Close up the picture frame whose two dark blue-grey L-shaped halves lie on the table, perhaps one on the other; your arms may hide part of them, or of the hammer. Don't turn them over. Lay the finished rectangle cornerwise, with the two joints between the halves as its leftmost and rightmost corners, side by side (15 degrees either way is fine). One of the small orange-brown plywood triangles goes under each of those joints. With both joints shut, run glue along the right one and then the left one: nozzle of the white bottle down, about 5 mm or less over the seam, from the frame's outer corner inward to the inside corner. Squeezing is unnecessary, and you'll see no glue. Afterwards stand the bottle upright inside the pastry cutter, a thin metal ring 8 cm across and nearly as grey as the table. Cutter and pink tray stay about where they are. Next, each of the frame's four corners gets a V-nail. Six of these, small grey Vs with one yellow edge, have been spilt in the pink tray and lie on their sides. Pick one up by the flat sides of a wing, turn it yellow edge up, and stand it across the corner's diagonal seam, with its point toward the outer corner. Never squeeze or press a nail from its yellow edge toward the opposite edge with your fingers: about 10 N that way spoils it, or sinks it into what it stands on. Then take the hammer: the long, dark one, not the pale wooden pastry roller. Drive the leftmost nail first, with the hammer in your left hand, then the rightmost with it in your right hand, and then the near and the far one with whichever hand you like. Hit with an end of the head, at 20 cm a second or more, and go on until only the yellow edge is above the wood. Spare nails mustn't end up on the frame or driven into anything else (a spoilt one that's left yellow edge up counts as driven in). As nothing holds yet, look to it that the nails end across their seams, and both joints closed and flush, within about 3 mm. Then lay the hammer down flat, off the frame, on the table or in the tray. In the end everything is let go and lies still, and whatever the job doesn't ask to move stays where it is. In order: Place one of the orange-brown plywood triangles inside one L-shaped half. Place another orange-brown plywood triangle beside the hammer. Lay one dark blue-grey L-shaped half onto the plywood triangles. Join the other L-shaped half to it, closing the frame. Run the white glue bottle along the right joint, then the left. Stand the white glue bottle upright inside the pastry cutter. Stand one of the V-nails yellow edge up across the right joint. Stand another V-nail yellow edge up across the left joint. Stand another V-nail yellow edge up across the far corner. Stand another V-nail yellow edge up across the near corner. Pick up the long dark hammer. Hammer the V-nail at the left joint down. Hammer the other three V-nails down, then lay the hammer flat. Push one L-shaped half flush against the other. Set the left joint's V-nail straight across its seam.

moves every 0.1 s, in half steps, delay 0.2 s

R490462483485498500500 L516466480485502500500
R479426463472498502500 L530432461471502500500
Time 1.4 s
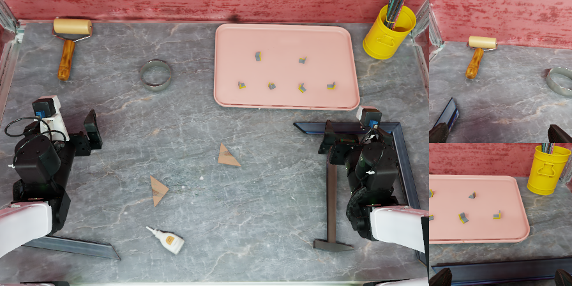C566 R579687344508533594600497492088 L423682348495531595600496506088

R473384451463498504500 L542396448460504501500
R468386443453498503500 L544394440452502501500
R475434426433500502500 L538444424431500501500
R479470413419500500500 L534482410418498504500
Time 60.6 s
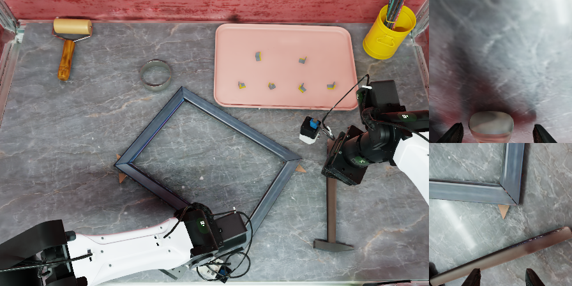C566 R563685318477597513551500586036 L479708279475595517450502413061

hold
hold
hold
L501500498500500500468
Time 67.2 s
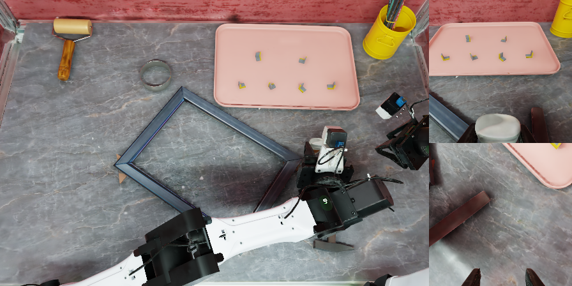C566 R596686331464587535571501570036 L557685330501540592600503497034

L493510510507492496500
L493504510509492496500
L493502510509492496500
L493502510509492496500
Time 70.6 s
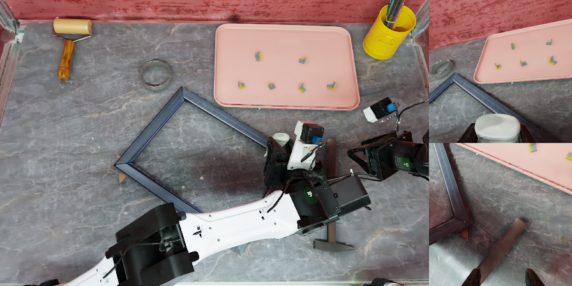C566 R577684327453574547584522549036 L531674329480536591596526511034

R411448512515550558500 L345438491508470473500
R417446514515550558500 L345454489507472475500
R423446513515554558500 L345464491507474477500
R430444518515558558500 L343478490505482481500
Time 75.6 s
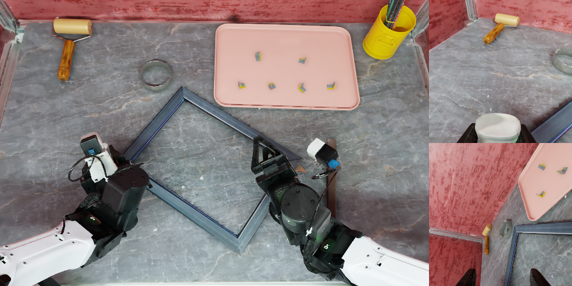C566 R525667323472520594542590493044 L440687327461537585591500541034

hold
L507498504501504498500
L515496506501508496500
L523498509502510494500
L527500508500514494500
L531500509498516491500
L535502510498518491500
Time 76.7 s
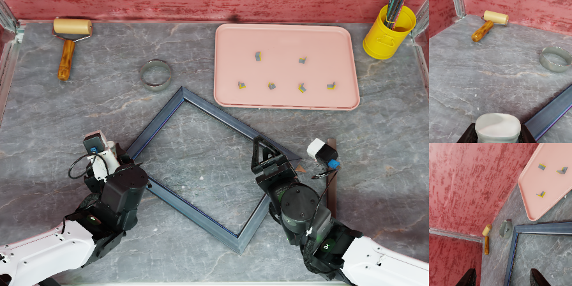C566 R525667323472520594542590493044 L444687329470539587594495535034

L531498509501512484500
L524498505499510487500
L518470503500506492500
L514442502500506492500
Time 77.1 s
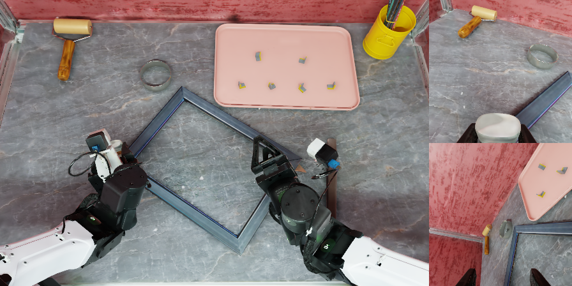C566 R525667323472520594542590493044 L448687330477540589595489530034

L513416504499502489500
L515404506498500487500
L516442501479494477500
L516482494464488467500
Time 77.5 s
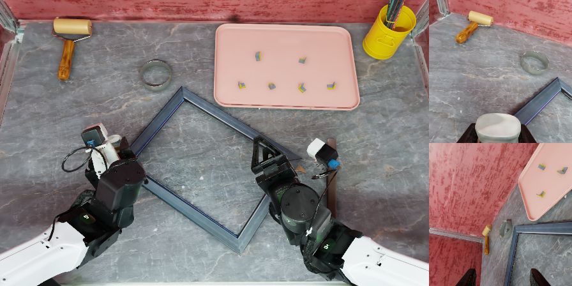C566 R525667323472520594542590493044 L449679330479539590595484529034

L513512489451484459500
L513524485447480454500
L514532479443478451500
L517530476443478446500
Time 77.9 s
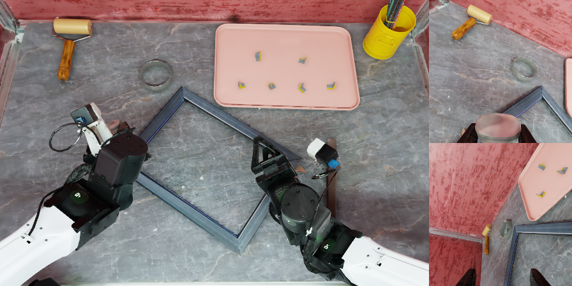C566 R525667323472520594542590493044 L452670333482552583589472537034

L519524476443476444500
L520520474445476445500
L524518474446478443500
L527516470446478443500
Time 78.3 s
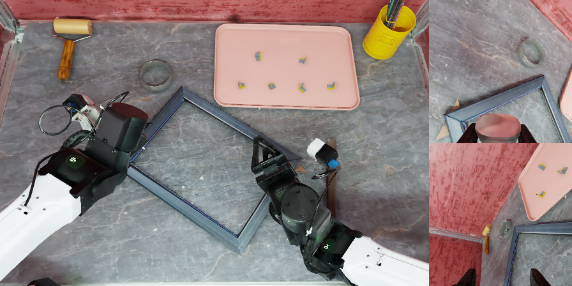C566 R525667323472520594542590493044 L454673333488574566574462555034

L529512471446478443500
L533508472446478443500
L533506472446478441500
L535504473446478441500
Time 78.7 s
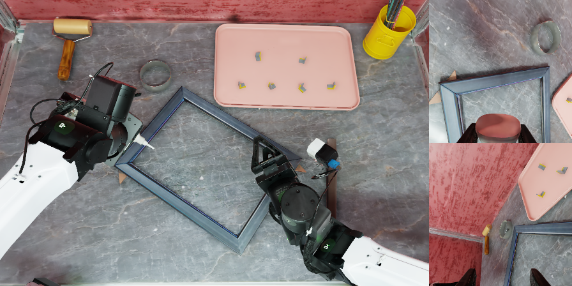C566 R525667323472520594542590493044 L456674333502588547556460573034

R455498489500492500500 L537500471446478441500
R409498478500486500500 L541496472446478441500
R371500470500482500500 L548492472447478439500
R368504468500484500500 L553490474447478439500
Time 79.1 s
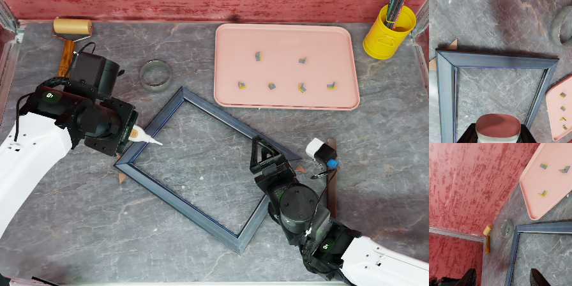C566 R522667322470519593542591495044 L459676333521594528535466587034

R379502474499494502500 L565488477447478439500
R382500477501500504500 L573484479447478439500
R404506500499504504500 L571480483452478443500
R430518520498506501500 L566478481456480450500
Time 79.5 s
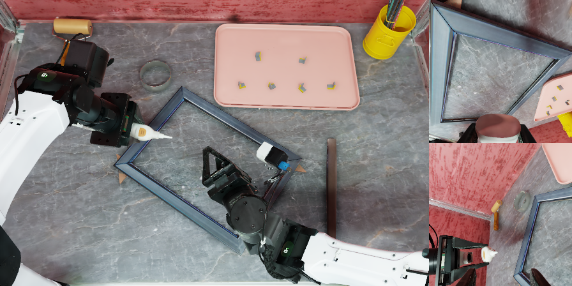C566 R498666316458519589543590501044 L464677333543590512516479596034

R462526539496508499500 L554476484464484459500
R480528548496508499500 L545474488471488465500
R491528547496508499500 L532476488478492475500
R493528540 L524478490485494481500
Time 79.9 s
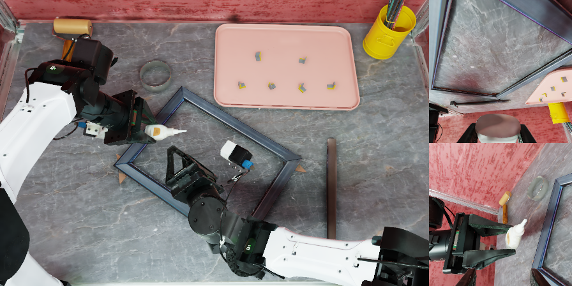C566 R484665317457518588542591502044 L472677332559581502505494600034

R492524521 L517478492489496487500
R495522511 L515480492491498489500
R496518505 L513482491491500489500
R498518506 L513482491493500490500
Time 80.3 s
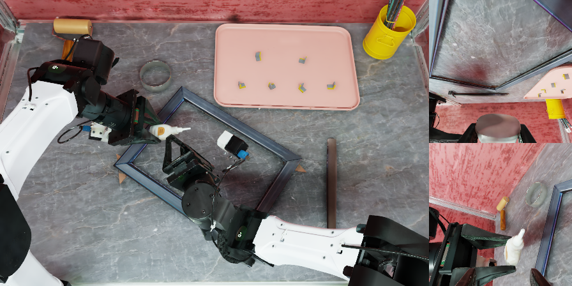C566 R483666323459518590542591501044 L474676332563577500502498600034

R498518506 L509486490492500491500
R499520504 L505494491493500496500
R499516504 L502496492494500498500
R499510502
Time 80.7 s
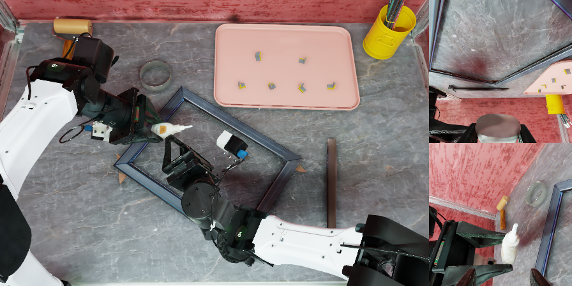C566 R483667323459519589543590500044 L475674332566575499501500600034

hold
hold
hold
hold
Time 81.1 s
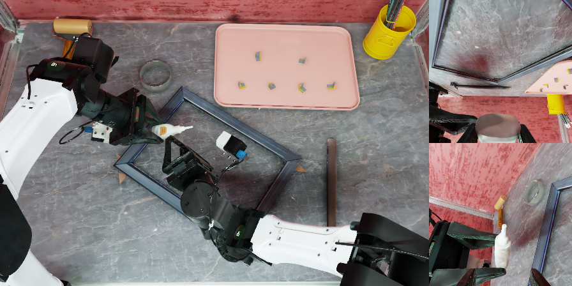C566 R483668323459519589542591500044 L475673331567574497501502600034

hold
R496504515
R490508526500498500500
R486506534
R485504529
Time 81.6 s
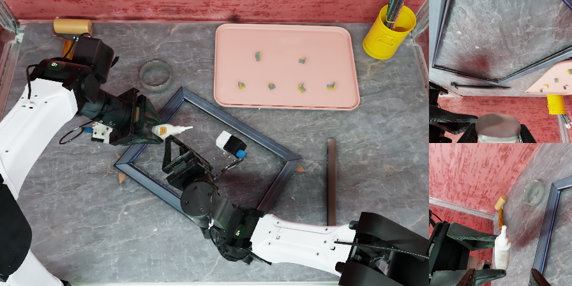C566 R482669324459520589542591499044 L475674331567574497501502600034

R487498517
R486496513
R488496511
R487498515
